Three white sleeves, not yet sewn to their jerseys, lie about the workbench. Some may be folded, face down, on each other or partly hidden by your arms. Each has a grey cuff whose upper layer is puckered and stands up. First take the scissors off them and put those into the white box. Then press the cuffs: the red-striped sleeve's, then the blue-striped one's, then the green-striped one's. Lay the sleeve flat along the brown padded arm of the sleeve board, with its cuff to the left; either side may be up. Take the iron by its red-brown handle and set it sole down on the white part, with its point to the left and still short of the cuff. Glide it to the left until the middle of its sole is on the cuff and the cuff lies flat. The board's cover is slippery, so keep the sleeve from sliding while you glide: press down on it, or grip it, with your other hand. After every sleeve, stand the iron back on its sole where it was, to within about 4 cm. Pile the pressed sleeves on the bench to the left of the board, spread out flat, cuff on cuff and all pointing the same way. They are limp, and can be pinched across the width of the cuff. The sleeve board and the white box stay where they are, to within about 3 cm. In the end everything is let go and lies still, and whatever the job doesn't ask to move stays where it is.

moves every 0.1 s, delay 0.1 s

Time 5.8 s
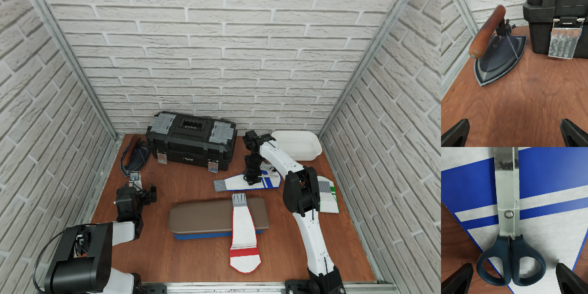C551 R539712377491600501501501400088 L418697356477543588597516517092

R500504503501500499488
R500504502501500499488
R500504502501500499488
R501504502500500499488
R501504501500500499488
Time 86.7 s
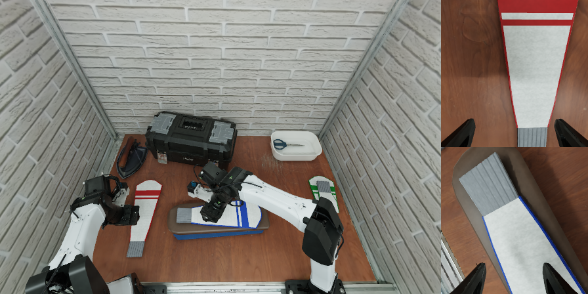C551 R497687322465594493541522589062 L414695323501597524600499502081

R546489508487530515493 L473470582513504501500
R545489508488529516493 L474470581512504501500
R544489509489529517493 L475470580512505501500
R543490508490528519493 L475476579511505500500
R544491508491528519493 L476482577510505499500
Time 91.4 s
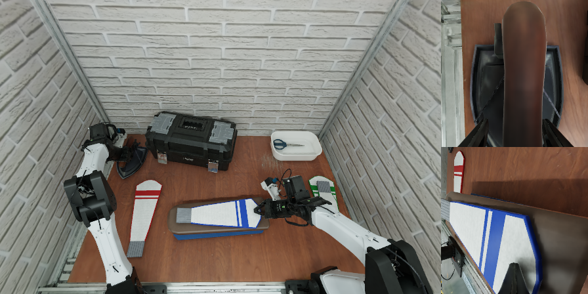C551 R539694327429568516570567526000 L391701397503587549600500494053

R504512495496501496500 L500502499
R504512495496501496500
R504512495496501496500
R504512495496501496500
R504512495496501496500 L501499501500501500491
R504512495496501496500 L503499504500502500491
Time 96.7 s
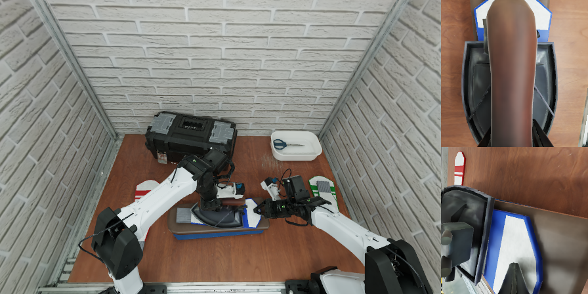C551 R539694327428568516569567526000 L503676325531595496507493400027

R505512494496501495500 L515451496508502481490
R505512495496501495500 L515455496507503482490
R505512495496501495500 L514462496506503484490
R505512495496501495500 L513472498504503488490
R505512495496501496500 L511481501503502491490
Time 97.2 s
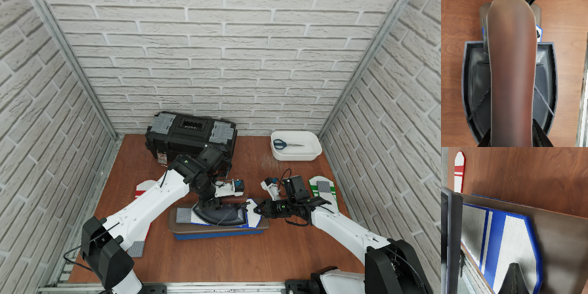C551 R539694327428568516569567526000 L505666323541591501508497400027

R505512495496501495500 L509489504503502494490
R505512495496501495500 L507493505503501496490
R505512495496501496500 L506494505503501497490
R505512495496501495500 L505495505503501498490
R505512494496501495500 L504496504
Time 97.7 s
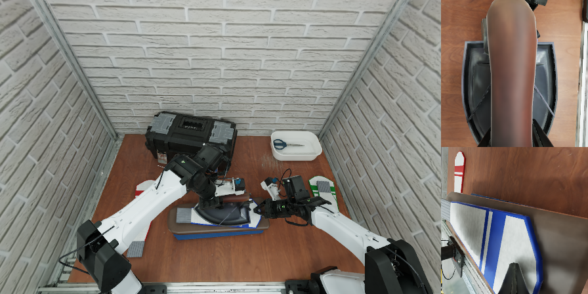C551 R539694327428568516569567526000 L506665323544590501507498400027

R505512494496501495500 L503498503
R505512495496501495500 L502501501
R505512495496501495500
R505512494496501495500
R505512494496501495500 L500502500
R505512495496501495500
R505512495496501495500
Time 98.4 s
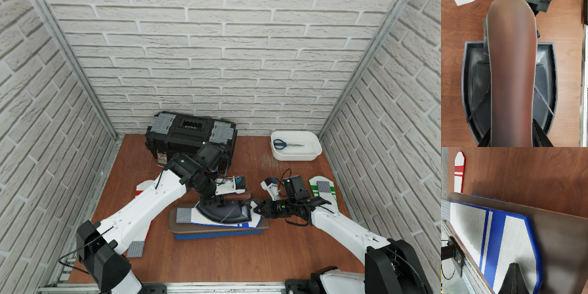C551 R539694327428568516569567526000 L507663324546589503506500400027

R505512494496501495500
R505512495496501495500
R505512495496501495500
R505512495496501495500
R505512495496501495500 L501511499
R505512494496501495500 L501520498
R505512494496501495500 L500532496499500501490
R505512494496501495500 L498541494498499502490
R505512495496501495500 L495536493498499503490
R505512495496501495500 L496527495
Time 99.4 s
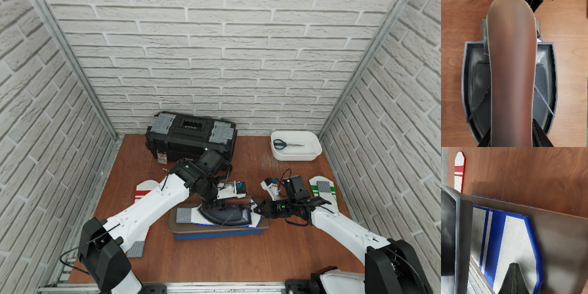C551 R539694327428568516569567526000 L508674323545589500505498400027

R505512494496501495500 L497519498
R505512494496501495500 L499517501503498499490
R505512495496501495500 L497519501502498500490
R505512494496501495500 L495519499
R505512495496501495500 L493514497
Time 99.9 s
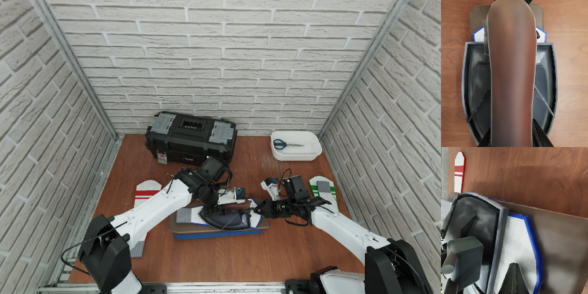C551 R539694327428568516569567526000 L509680323546589501505499400027

R505512494496501495500 L493514497500498502490
R505512495496501495500 L483514496499498503490
R505512495496501495500 L474514495499498504490
R505512494496501495500 L464514493498498505490
R505512494496501495500 L456515491496498506490
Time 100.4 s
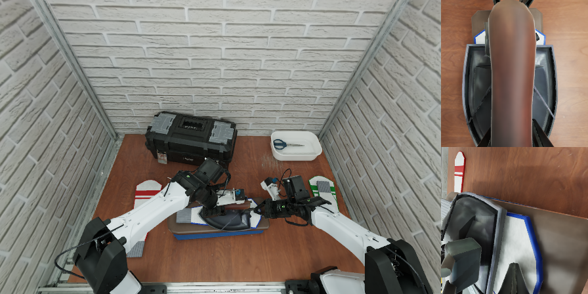C551 R539694327428568516569567526000 L508679323549587503504501400027

R505512494496501495500 L450516491496498507490
R505512495496501495500 L449515489495498508490
R505512494496501495500 L450515486494500508490
R505512494496501495500 L453515483494501508490
R505512494496501495500 L453516481493501507490
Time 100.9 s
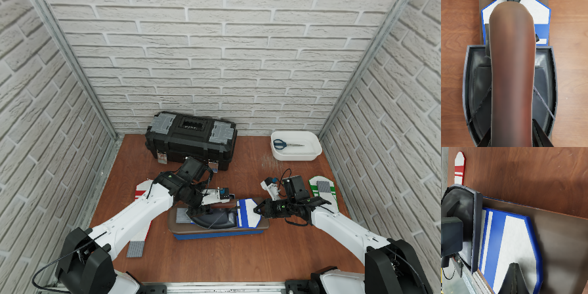C551 R539694327428568516569567526000 L494679324549587506506504400027

R505512494496502495500 L454516478491501507490
R505512494496502495500 L454516476490501507490
R506512494496501495500 L454516475489501507490
R506512494496501495500 L455517473489501506490
R506512494496501495500 L456517471488501506490
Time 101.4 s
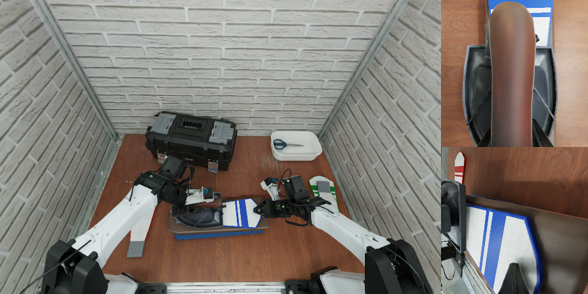C551 R539694327428568516569567526000 L482679325547588508507506400027

R506512494496501495500 L458517470487502505490
R506512494496501495500 L460518468486502505490
R506512494496501495500 L471518468485502504490
R506511495496501496500 L482519467485502504490
R505511495496501496500 L490519467484503504490
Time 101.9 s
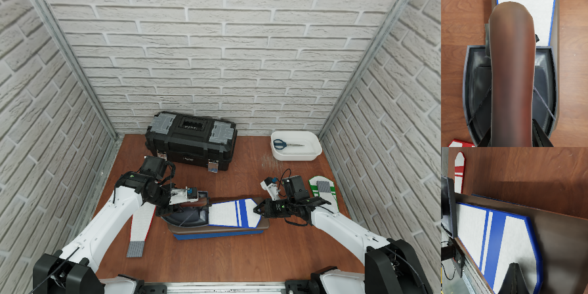C551 R539694327428568516569567526000 L470678325546588511508508401027

R505511495496501496500 L491519468484502503490
R505511495496501496500 L491519468483501503490
R505511495496501496500 L491519468483501504490
R505511495496501496500 L492519468483501504490
R505511495496501496500 L492517470484500504490
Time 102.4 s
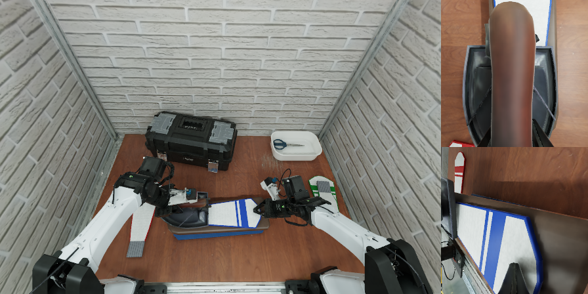C551 R539694327428568516569567526000 L470678324547588510506508401027

R505511495496501496500 L491516472485500505490
R505511495496501496500 L490514475487500506490
R506511495496501496500 L490513477488500507490
R505511495496501496500 L490512478489500507490
R505511495496501496500 L490511479489500507490
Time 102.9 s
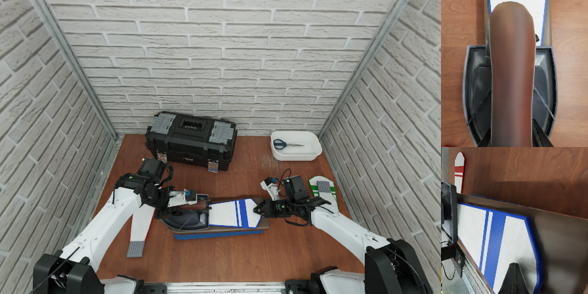C551 R539694327428568516569567526000 L470679323549587507507505400027

R506511495496501496500 L490511480489500507490
R505511495496501496500 L490511480490500507490
R505511495496501496500 L491510482490500507490
R506511495496501496500 L491510484491500506490
R505511495496501496500 L491510484491500506490
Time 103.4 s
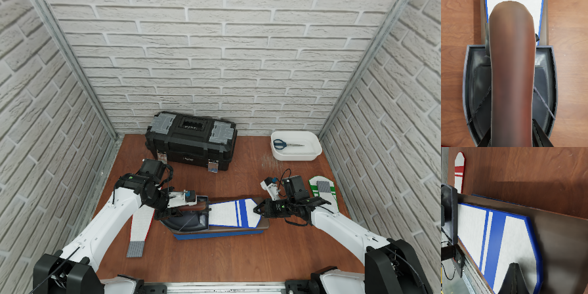C551 R539694327428568516569567526000 L470680322549587506507503400027

R505511495496501496500 L492509484492500506490
R505511495496501496500 L492509485492500506490
R505511495496501496500 L492509485492500506490
R505511495496501496500 L493509485492500505490
R505511495496501496500 L493509486492500505490
R505511495496501496500 L493509486492500505490
R505511495496501496500 L493509486492500505490
R505511495496501496500 L493509486492500505490
R506511495496501496500 L493508486492500505490
R506511495496501496500 L493509486492500505490
R505511495496501496500 L493509486492500505490
R505511495496501496500 L493509486492500505490
R505511495496501496500 L493509486492500505490
R506511495496501496500 L493498486492500505490
R505511495496501496500 L493488486492500505490
R505511495496501496500 L493471486492500505490
R506511495496501496500 L497454493496500502490
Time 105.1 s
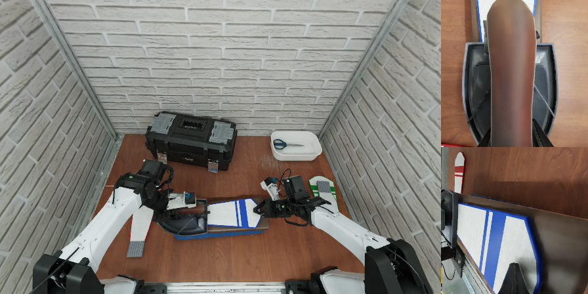C551 R539694327428568516569567526000 L468680318543590501506498400027

R506511495496501496500 L494435506499494497490
R506511495496501496500 L493420517503488492490
R506511495496501496500 L485428535510478486490
R505511495496501496500 L476443551517470483490
R505511495496501496500 L468462556518465483490
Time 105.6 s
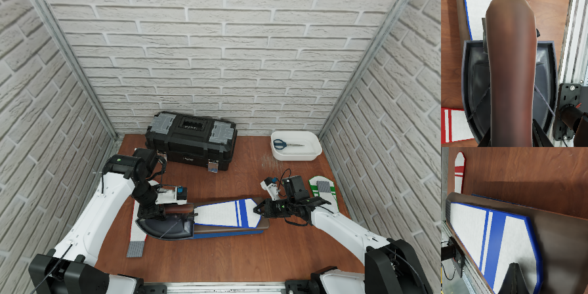C551 R539694327428568516569567526000 L455665316531595493518487402027

R506511495496501496500 L464470556517464485490
R506511495496501496500 L465470559519464486490
R506511495496501496500 L464468565522464487490
R506511495496501496500 L460465572526463489490
R506511495496501496500 L456463578529462491490
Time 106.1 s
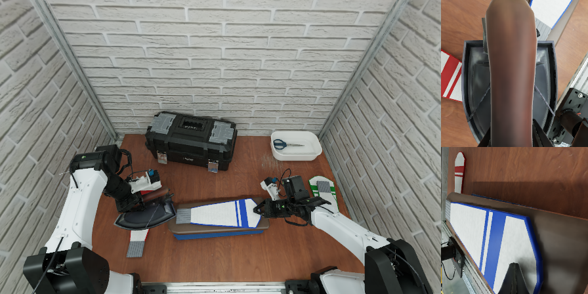C551 R539694327428568516569567526000 L436667322532595501553483417027

R506511495496501496500 L452462581531462493490
R506511495496501496500 L448461582532462495490
R506511495496501496500 L445459582532462497490
R506511495496501496500 L441456583533461499490
R506511495496501496500 L438454586534461501490
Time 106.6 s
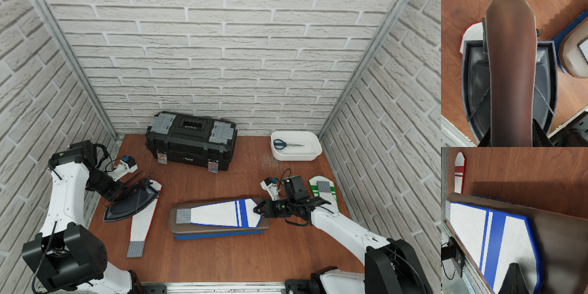C551 R539694327428568516569567526000 L416671335525596514586485451027

R506511495496501496500 L435452589535461503490
R506511495496501496500 L438455595536465505490
R506511495496501496500 L442456599537469506490
R506511495496501496500 L452460603538477507490
R505511495496501496500 L460460604538482507490
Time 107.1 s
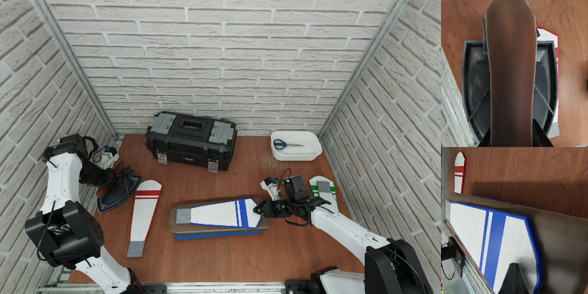C551 R539694327428568516569567526000 L401677347514597518598489482027

R506511495496501496500 L467460605539487507490
R506511495496501496500 L473459607539491507490
R506511495496501496500 L478454606540494507490
R506511495496501496500 L480449603541495507490
R506511495496501496500 L479439589541495508490
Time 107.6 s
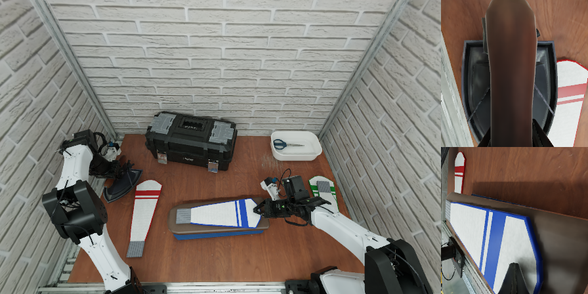C551 R539694327428568516569567526000 L396692365511598517599490491027

R506511495496501496500 L478429575541495507490
R506511495496501496500 L477422565540495507490
R506511495496501496500 L477420562540495507490
R506511495496501496500 L478421562540495507490
R506511495496501496500 L478421562540495507490
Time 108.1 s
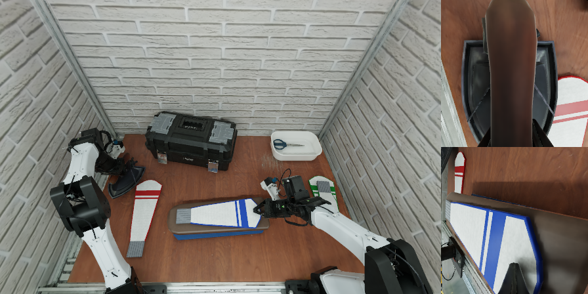C551 R539694327428568516569567526000 L397694369511598518599490492027

R506511495496501496500 L480423562539496507490
R506511495496501496500 L481426560538498508490
R506511495496501496500 L483433555535500508490
R506511495496501496500 L485442548531501508490
R506511495496501496500 L487454541527501507490
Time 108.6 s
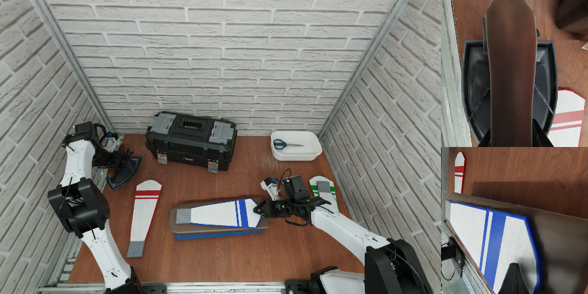C551 R539694327428568516569567526000 L394684375509594532600492495027

R506511495496501496500 L488467536522501507490
R506511495496501496500 L488479534518501507490
R506511495496501496500 L487489532515501507490
R506511495496501496500 L486493531514501507490
R506511495496501496500 L487493530513500507490
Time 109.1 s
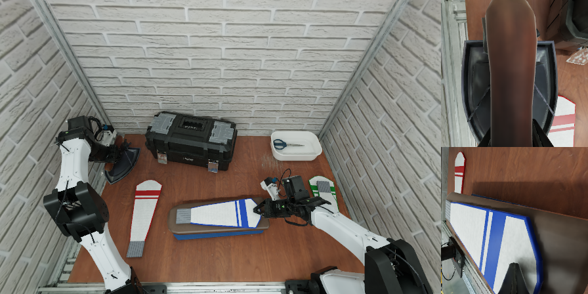C551 R539694327428568516569567526000 L395677377509591540600493494027

R506511495496501496500 L487493528513500506490
R506511495496501496500 L488494525511500506490
R506511495496501496500 L490496522510500505490
R506511495496501496500 L491497519508500504490
R506511495496501496500 L493499516507500503490
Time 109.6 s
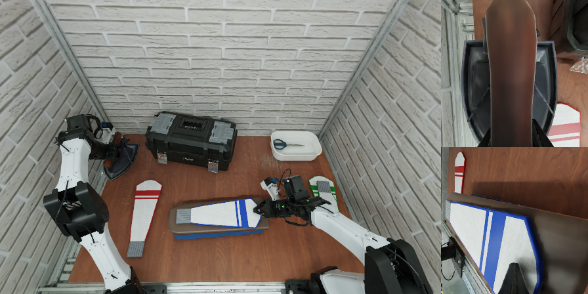C551 R539694327428568516569567526000 L393675381506589546600497494027

R506511495496501496500 L494500513505500503490
R506511495496501496500 L495501510504500502490
R506511495496501496500 L496503508
R506511495496501496500 L497504506
R506511495496501496500 L498504505
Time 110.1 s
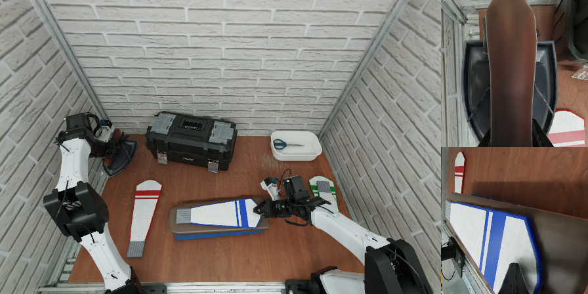C551 R539694327428568516569567526000 L392674383504587549600498494027

R506511495496501496500 L498504505
R506511495496501496500 L498504505
R506511495496501496500 L498503505
R506511495496501496500 L498501504
R506511495496501496500 L498499504
R506511495496501496500 L498497505
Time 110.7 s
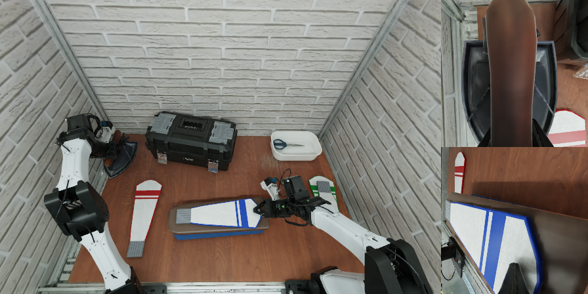C551 R539694327428568516569567526000 L392676383505588548600498494027

R506511495496501496500 L497495505503500502490
R506511495496501496500 L497495506503500502490
R506511495496501496500 L497495505503500502490
R506511495496501496500 L499504511
R506511495496501496500 L501513517502500502490
R506511495496501496500 L503525525501500502490
R506511495496501496500 L505535530499500502490
R506511495496501496500 L508539532
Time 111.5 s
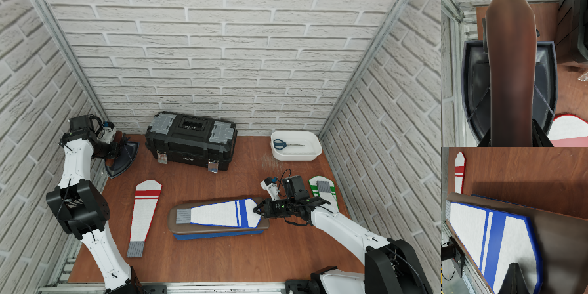C551 R539694327428568516569567526000 L392683387505588547600498493027

R506511495496501496500 L509535532499499501490
R506511495496501496500 L505520528502498502490
R506511495496501496500 L500504525505497504490
R506511495496501496500 L494493521507497505490
R506511495496501496500 L492493517507497504490
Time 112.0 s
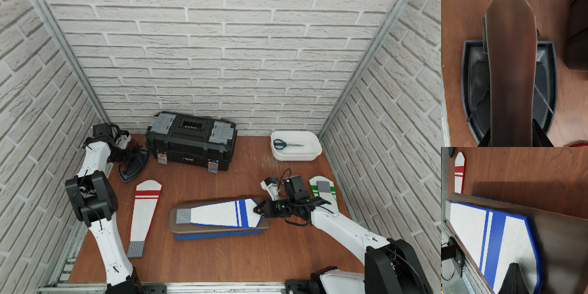C551 R539694327428568516569567526000 L397700393507590542600496491027

R506511495496501496500 L492501512505497504490
R506511495496501496500 L493509508503497503490
R506504495496501496500 L494512505502497502490
R506497495496501496500 L495515503501498502490
R506490495496501496500 L496516501
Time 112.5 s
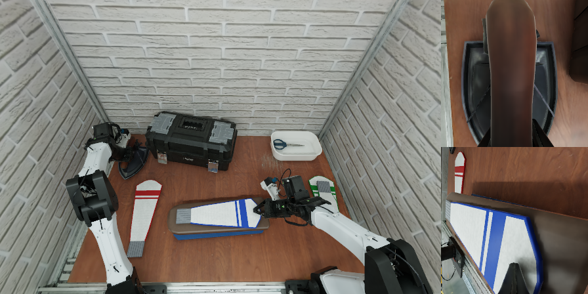C551 R539694327429568516570567526000 L396701396505588547600498492027

R505483495497501496500 L497518500
R509469497499501496514 L497517498498498502538
R511455501501501497506 L497516495496498502538
R532461514505503492511 L497508485494498501531
R552472525510505488507 L502521459481497498500
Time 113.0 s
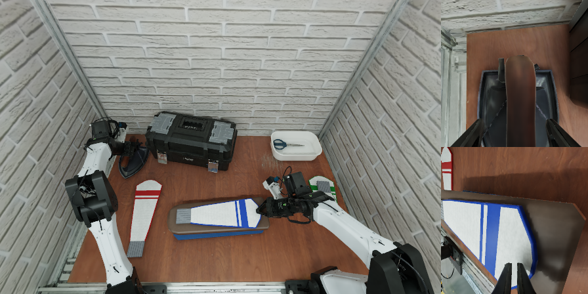C551 R543690326436576513576561520008 L394691406502577563600504492063

R569487531512507484520 L504536441472496495500
R572495531512506482514 L506545432467496494500
R571495535513505481520 L507551424463498493500
R571494540514505480514 L507556418460499493500
R572492543515505479521 L513566408457508494500
